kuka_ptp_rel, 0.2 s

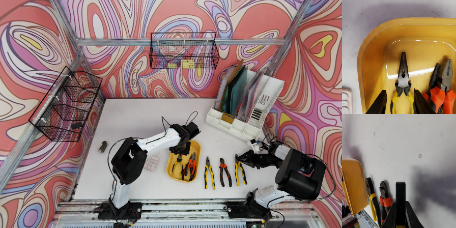R joints -33 90 41 -48 -45 -18, 236 -316 39, 32 63 -71, -17 -69 -70, 12. L joints -50 112 87 -57 -8 -36, 278 14 68, 19 -3 -98, -21 -98 -1, 35. Camera -120 59 885, 63 0 -78, -1 -100 -1

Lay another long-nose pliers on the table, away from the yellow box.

R: PTP_REL {A1 -0.10, A2 0.97, A3 -0.57, A4 1.41, A5 -0.08, A6 -0.14}
R: GRIP(0.0)
L: PTP_REL {A1 0.00, A2 0.82, A3 -1.88, A4 2.76, A5 0.00, A6 0.01}
L: GRIP(35.3)
